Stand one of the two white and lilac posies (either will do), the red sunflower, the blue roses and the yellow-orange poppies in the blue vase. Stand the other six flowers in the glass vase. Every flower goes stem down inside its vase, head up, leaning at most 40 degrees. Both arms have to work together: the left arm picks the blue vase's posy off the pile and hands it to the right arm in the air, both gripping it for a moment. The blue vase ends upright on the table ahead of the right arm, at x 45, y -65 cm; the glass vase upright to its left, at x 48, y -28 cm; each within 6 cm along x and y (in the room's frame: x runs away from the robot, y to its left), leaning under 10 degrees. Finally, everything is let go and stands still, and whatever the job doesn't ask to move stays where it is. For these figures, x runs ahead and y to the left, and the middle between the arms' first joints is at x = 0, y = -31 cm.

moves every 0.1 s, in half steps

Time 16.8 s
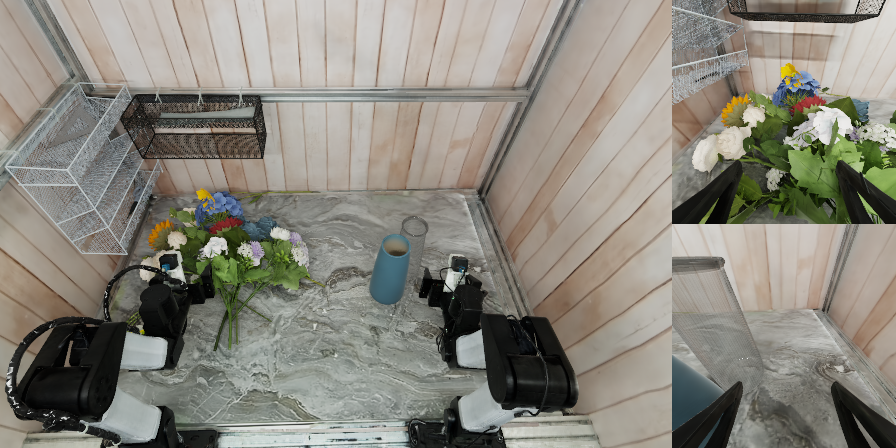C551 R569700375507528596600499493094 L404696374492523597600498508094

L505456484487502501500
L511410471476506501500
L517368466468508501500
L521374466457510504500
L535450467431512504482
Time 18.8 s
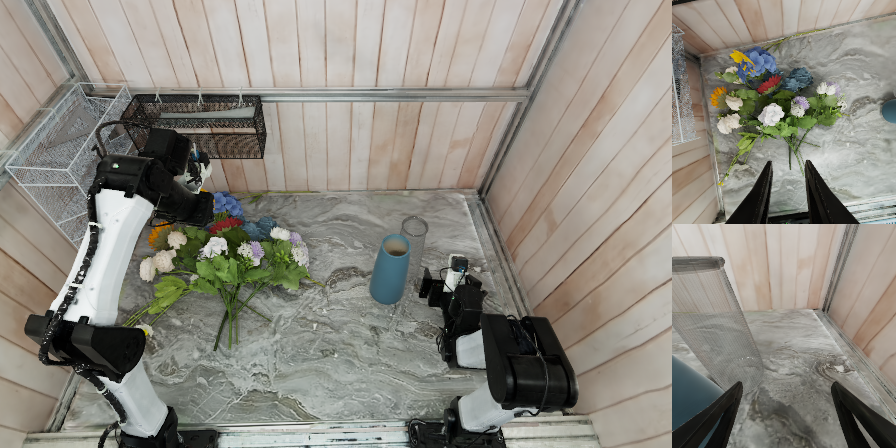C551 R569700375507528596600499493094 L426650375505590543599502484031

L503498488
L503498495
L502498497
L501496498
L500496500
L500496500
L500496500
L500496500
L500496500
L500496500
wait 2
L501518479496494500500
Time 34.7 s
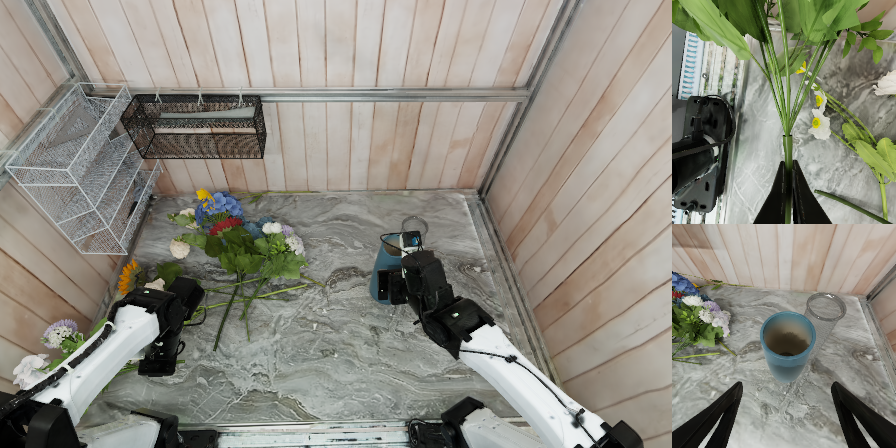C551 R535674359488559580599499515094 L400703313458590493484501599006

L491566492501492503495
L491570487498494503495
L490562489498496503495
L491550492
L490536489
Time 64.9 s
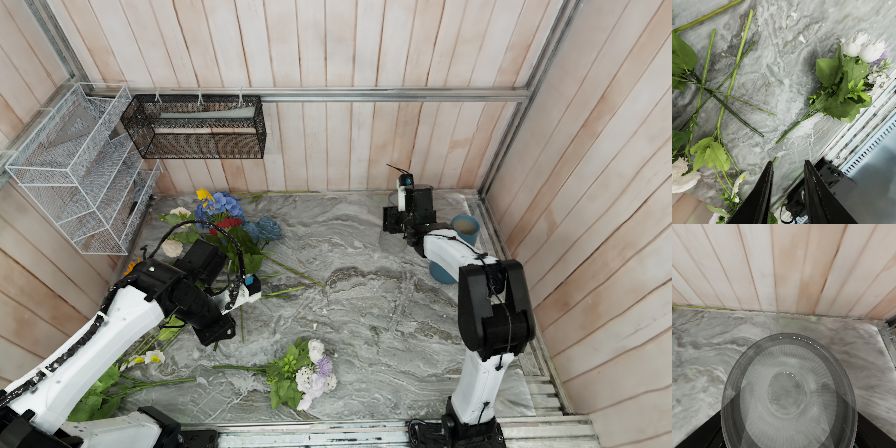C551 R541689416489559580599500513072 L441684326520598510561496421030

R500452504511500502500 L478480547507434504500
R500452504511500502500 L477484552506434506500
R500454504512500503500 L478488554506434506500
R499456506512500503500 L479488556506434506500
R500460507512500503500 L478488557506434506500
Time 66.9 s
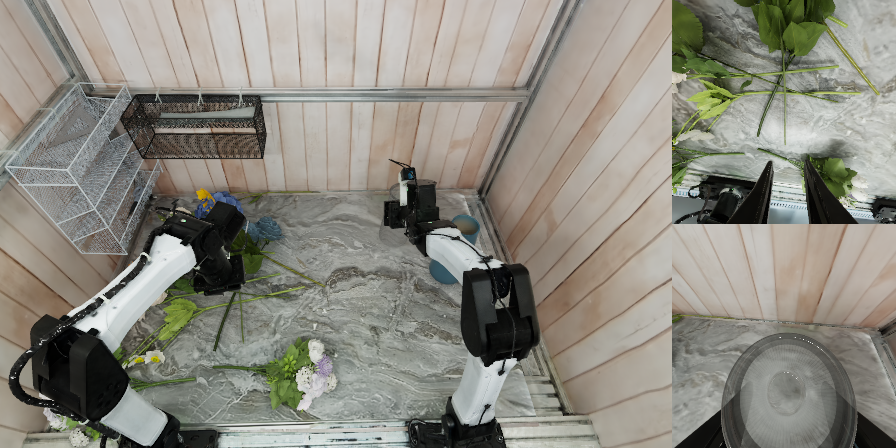C551 R541682416489555583599500513072 L437684350499599513597498523030

R500506500 L478488510505486510500
R500506500 L480488509506490509500
R500506500 L480490509506490509500
R500504500 L480490509506492509500
R500504500 L483490508505494508500
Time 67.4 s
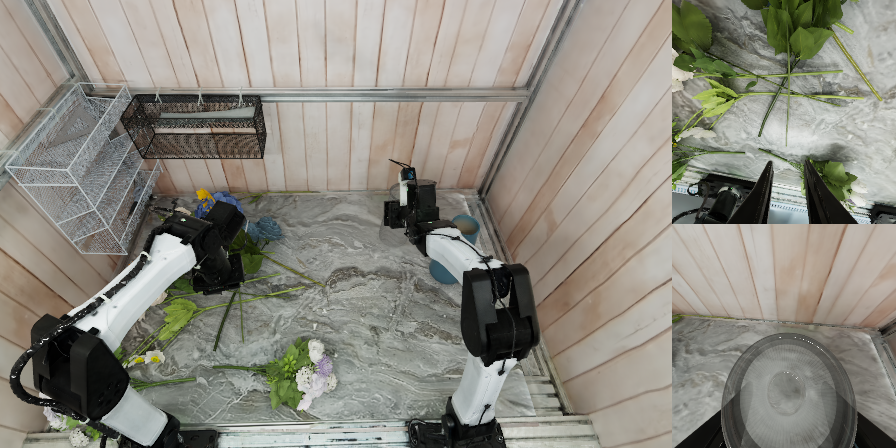C551 R541682416489555583599500513072 L436684351496599514596499527030

R500504500 L487490506504496505500
R500504500 L493494503
R500504500
R500504500
R500504500
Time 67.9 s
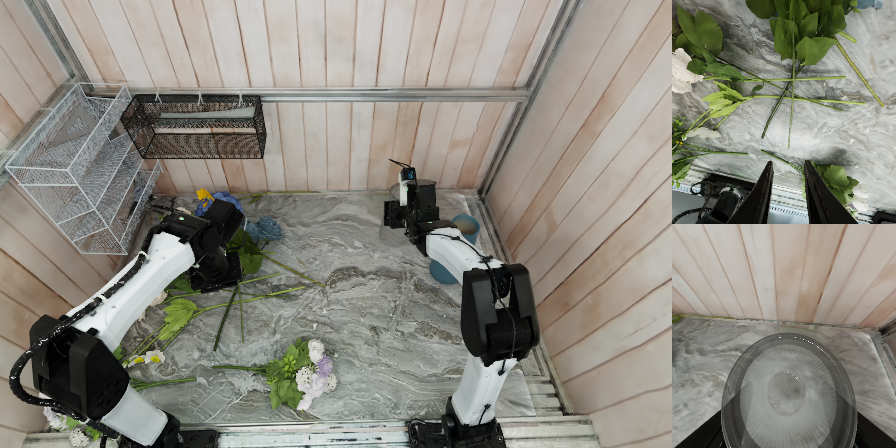C551 R541682416489555583599500513072 L434683352494599516596501529030

R500504500
hold
R479500496497496501500 L504530498503502499500
R456494491497492501500 L508560495504504500500
R440490486497488501500 L511586493506508501500
R449496487496490500500 L512558500509506501500
R448500482494490499500 L519552512515508498500
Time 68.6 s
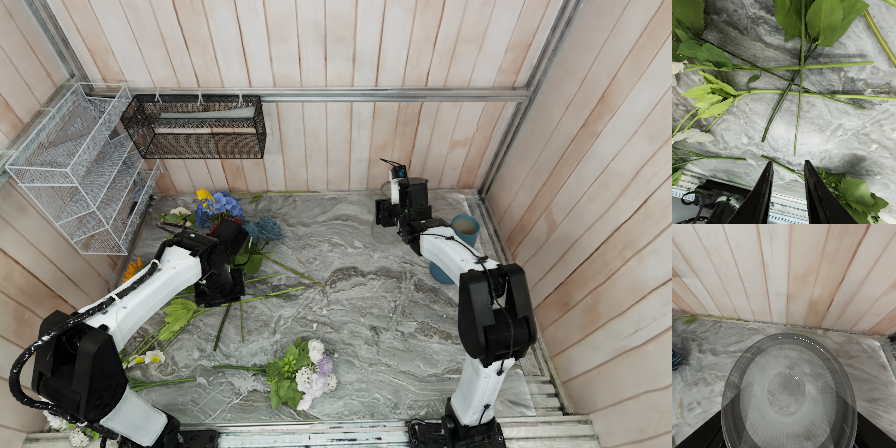C551 R533680416484553583598500519072 L434695349492599513596504527030

R449500480491490499500 L521556515518508497500
R441498477489488498500 L519578507515508498500
R460500482491492499500 L516556508513508499500
R444500479492488497500 L515550517514506497500
R435504476489486498500 L514554523514506497500
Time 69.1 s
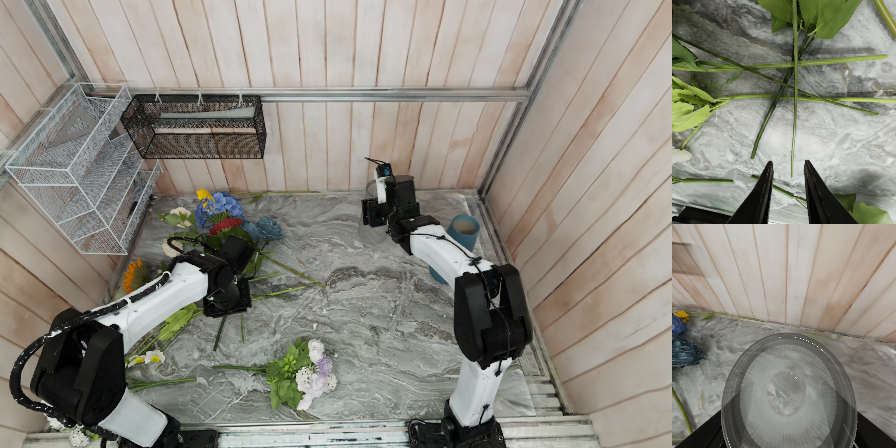C551 R524677414479554582597500525072 L435706349493598518597503525030

R444506477489488498500 L509554515510506499500
R430506475490486496500 L508556514504506500500
R424512474490484496500 L507556519504506500500
R437518477489486495500 L507550516
R432522474489486495500 L503554511
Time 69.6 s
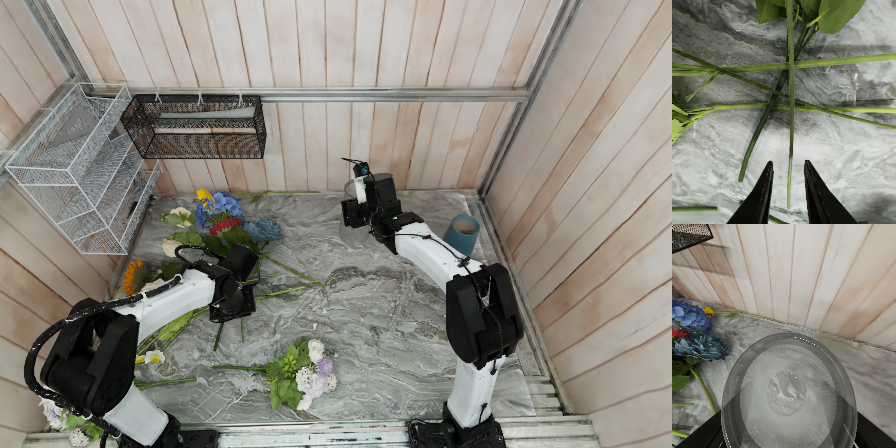C551 R510674411471554579594500535072 L436714351494598521597501524030

R428522472489484495500 L503554511
R438522475490486496500 L501552510
R429520474490484496500 L500538507
R424520474490482496500 L500524504
R432520476492484497500 L499516502
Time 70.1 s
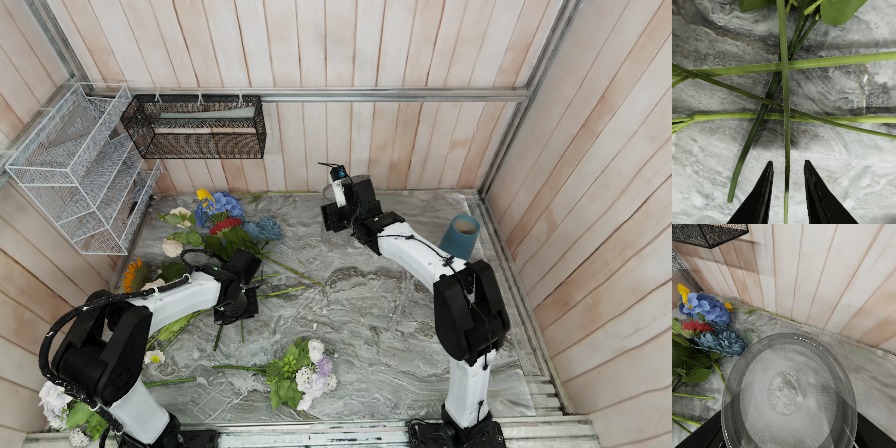C551 R497675408464555575590500544072 L437720353494597522597501523030

R425520472493482496500 L498516499
R420522469492480495500 L496516495
R430520475493482496500 L496516495
R446534478493484496500 L496514495
R463552479493488496500 L498510496
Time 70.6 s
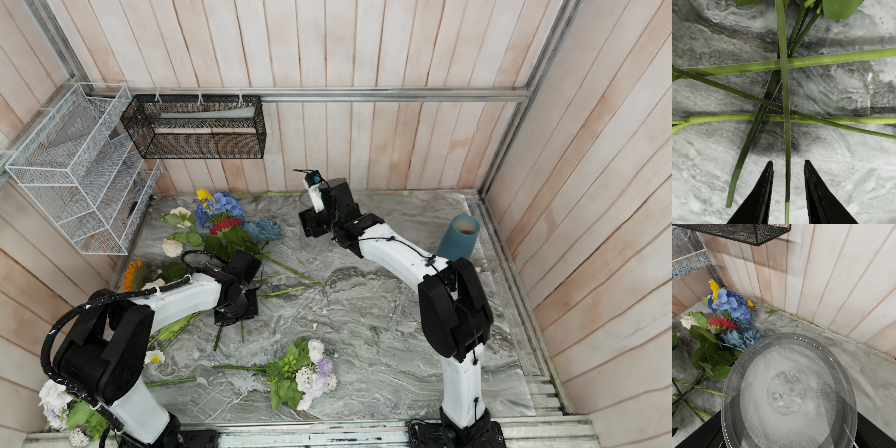C551 R481677404455556570584500554072 L436722353494597522597501522030

R476564485493492496500 L498504499
R487574490495496497500
R496572491495498497500
R499570490495498497500
R498550492
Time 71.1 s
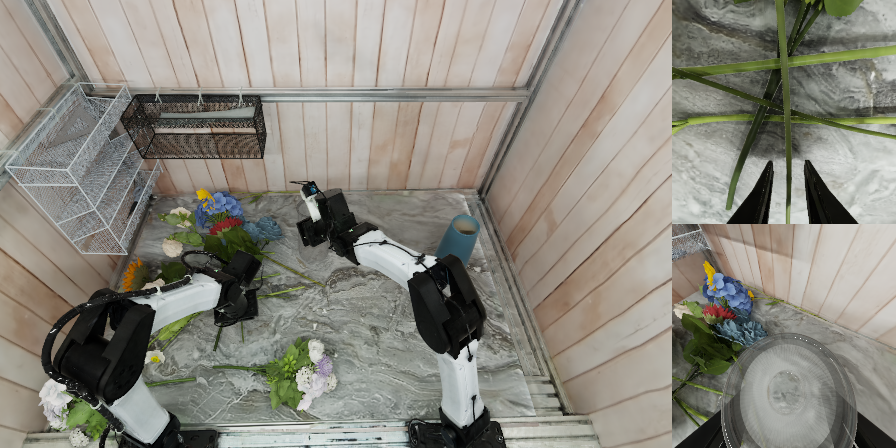C551 R480685404455557568583499555072 L436722353494597522598501522030

R497534493
R498522492
R498522492
R499524490497498498522
R500528488495498497522
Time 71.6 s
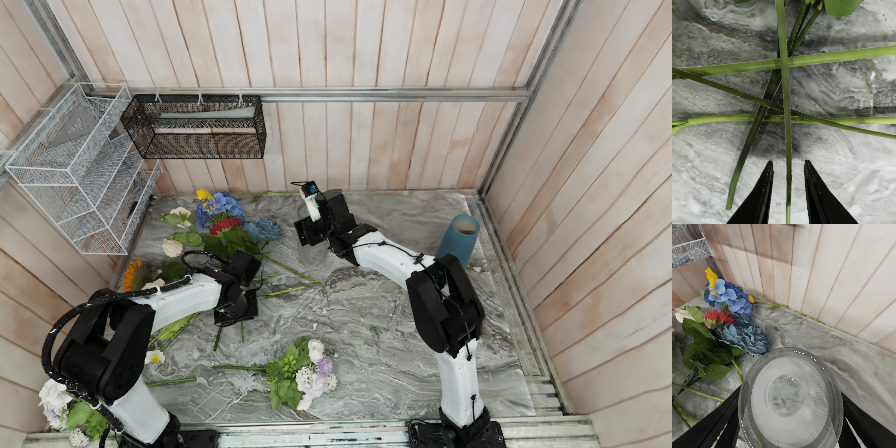C551 R479684406453553571583499555087 L436722353494597522598501522030

R505536484492498495513
R510552476483498489500
R510554476481498488500
R508542479485498490500
R522518462486500492500
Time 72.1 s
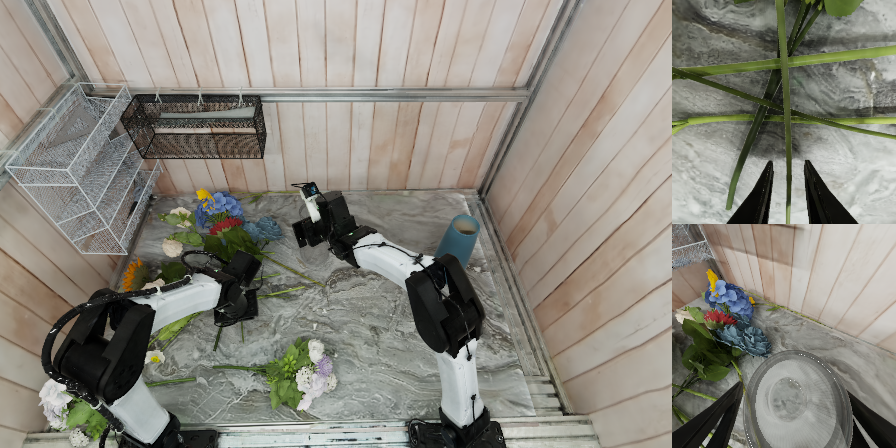C551 R479685405453553571583499556093 L436722353494597522598501522030

R535498444488500493500
R532482449492500495500
R532444452
R535432451503500502500
R541446443
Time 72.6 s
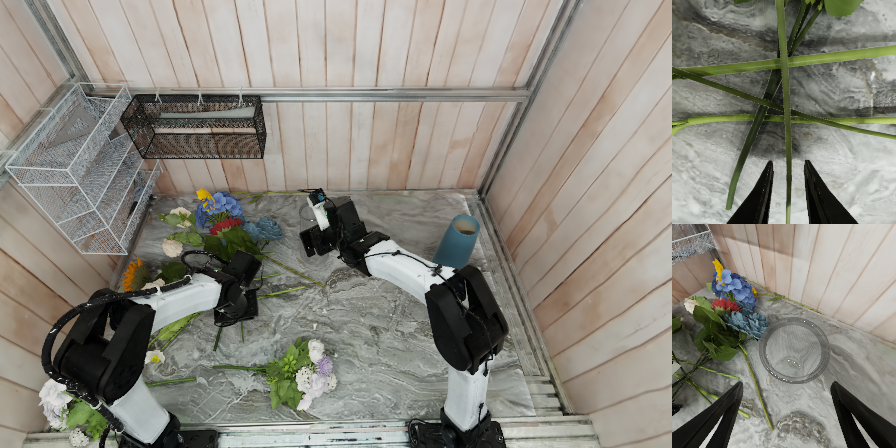C551 R486682395454557568583499556093 L436722353494597522598501522030

R550458442506492506495
R560468446512486515495
R553480457512486515500
R556468471521482523491
R551452475531478529495
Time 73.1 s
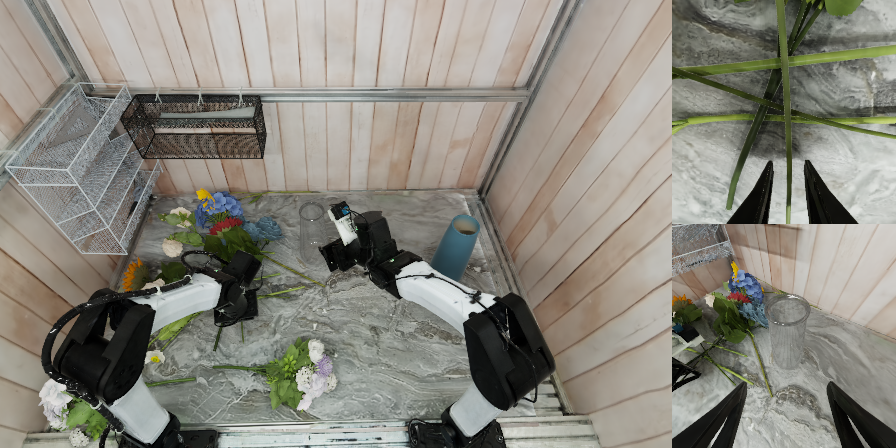C551 R498680383446552567579503562083 L436722353494597522598501522030

R541456476529478525500
R539448475534476528491
R541442472536472532491
R539452472532474527494
R540448471532474527500
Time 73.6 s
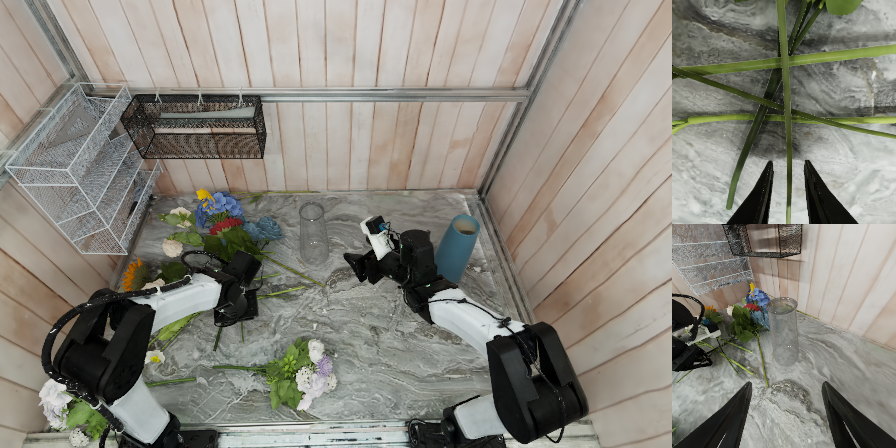C551 R510677377433533566571506570074 L436722353494597522598501522030

R534444469533472526500
R535454463532472525500
R522460476526478519500
R514462478523480517500
R514466478519482514500
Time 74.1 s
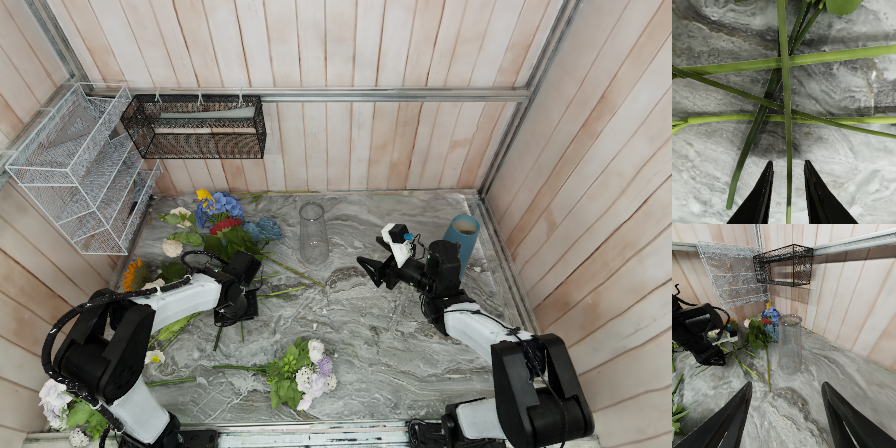C551 R516672372422515561562503578074 L436722353494597522598501522030

R522476480515486514500
R521480482511488512500
R515480483510488511500
R513482487508490510500
R515488488506492509500
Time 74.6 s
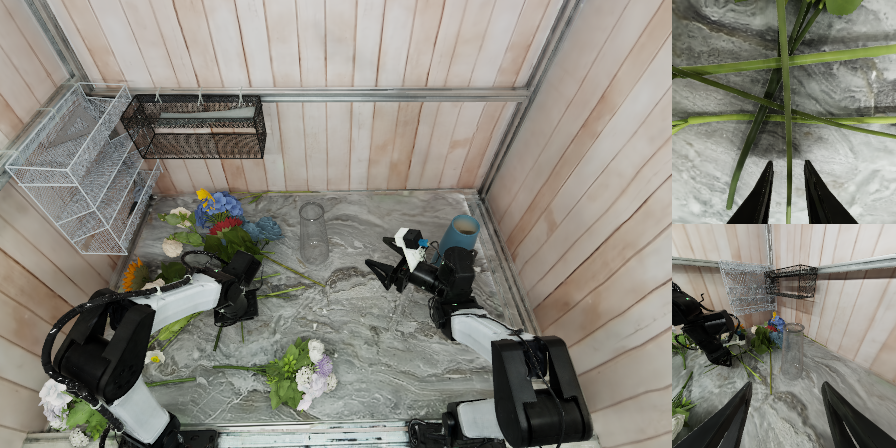C551 R520669369418506557557501582074 L436722353494597522598501522030

R516492489505492510500
R515496491504494509500
R509500496500496507500
R504504500
R502508504494498501500
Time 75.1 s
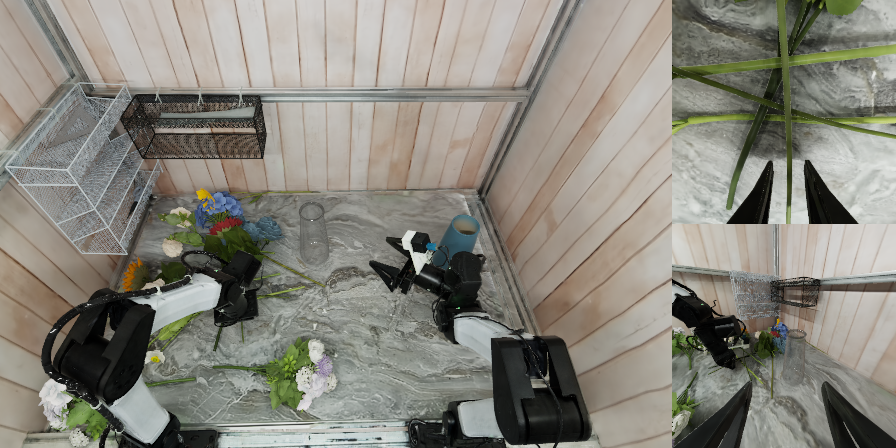C551 R522667367416500554554498584074 L436722353494597522598501522030

R504512505492500502500
R506512506492500502500
R506512506492502502500
R504508505
hold
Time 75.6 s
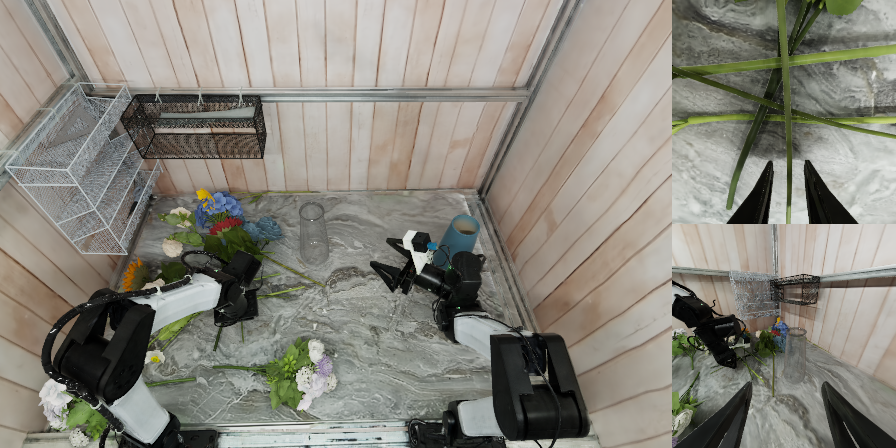C551 R522668368416501554554501584074 L436722353494597522598501522030

hold
hold
L500500500500498500470
L500500500500500500470
L500500500500500500490
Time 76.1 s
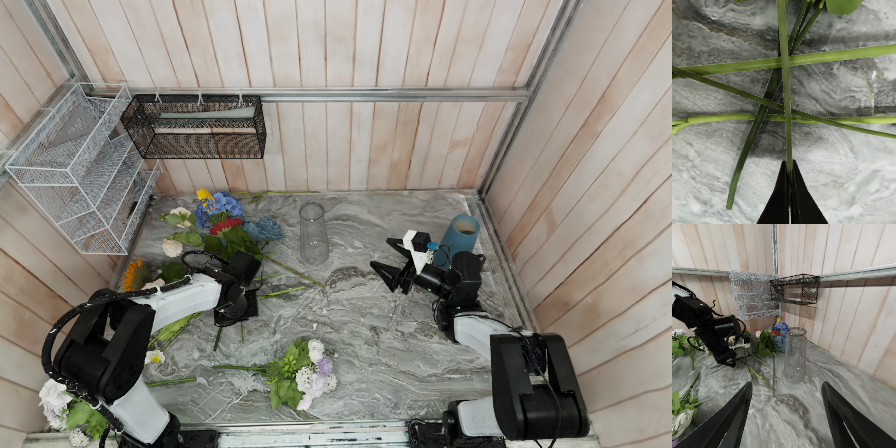C551 R522668368416501554554501584074 L436722352494597522598501522003

hold
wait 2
L501464491
L501426479
L503392473
L505370470
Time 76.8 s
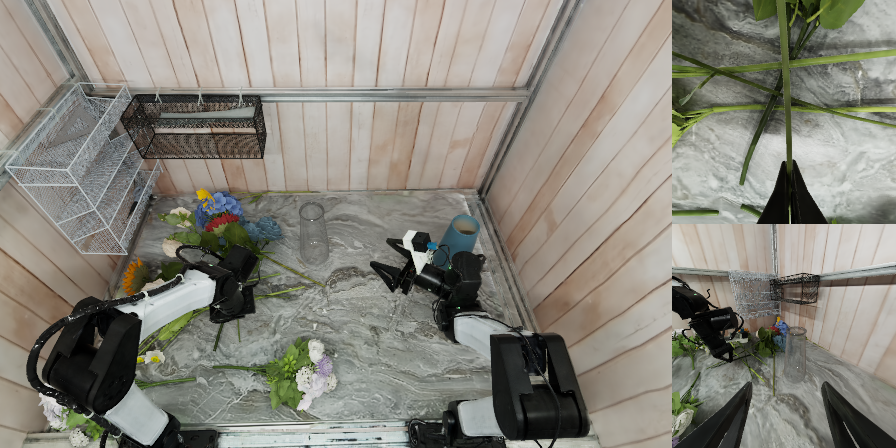C551 R522669368416501554554502584074 L436713351494597522597501522003

L503370464
L501380453
L496424457493500503499
L495460466493500503499
L494488475
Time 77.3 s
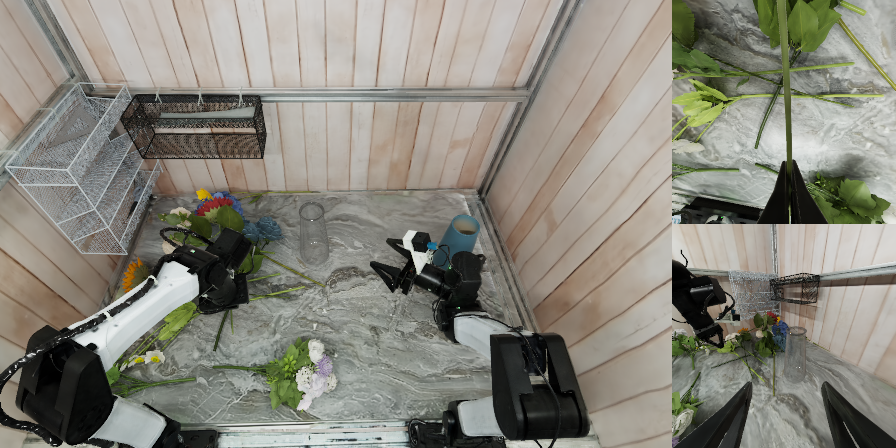C551 R522669368416501554554502584074 L436696347494597522597501523003

L499492483
L501492491
L503490495
L503490499
L502492501
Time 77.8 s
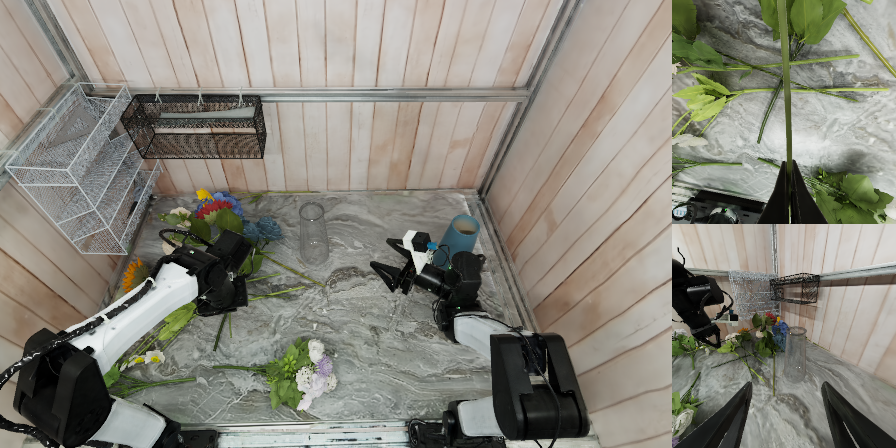C551 R522669368416501554554502584074 L436695345494598521597502522003

hold
hold
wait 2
R483478485503500502500 L507490504511504497499
R466458472505502503500 L513478506522508495499
R458440462504504505500 L516470505530510493499
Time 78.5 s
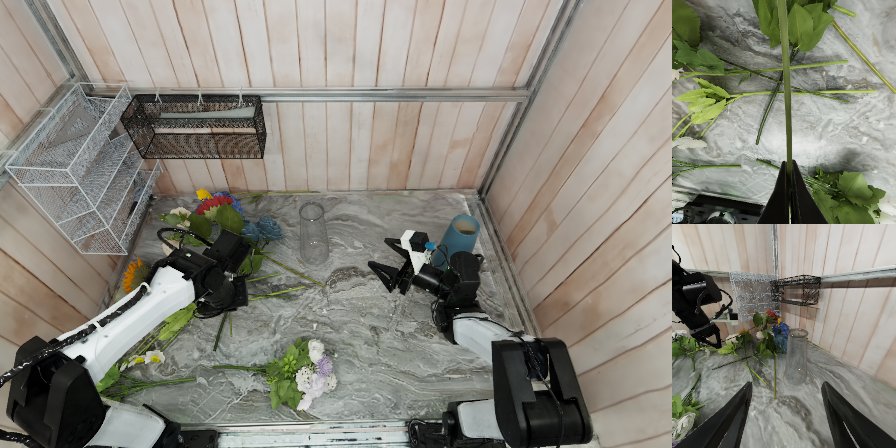C551 R521667367416501554554502584074 L437693346495597525598500521003

R451432453506506506500 L517470506533512492499
R458440457500510507500 L518474509533514492499
R461450464496512507500 L519478514532514494499
R464452468494514506500 L523478517534514495499
R462448469496514507500 L525474520535516493499
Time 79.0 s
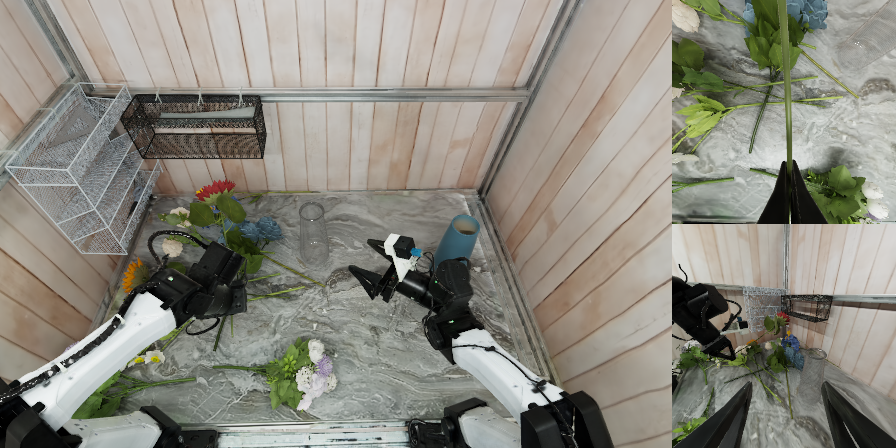C551 R509653355415495553553499585074 L440685345503589546599490512003

R464440471499514506500 L527474521535516493499
R466434472500516507500 L528472522538516493499
R466430472502516508500 L530470524538516493499
R468432473502516508500 L532470525538516493499
R468430473504518509500 L533468526540514492499
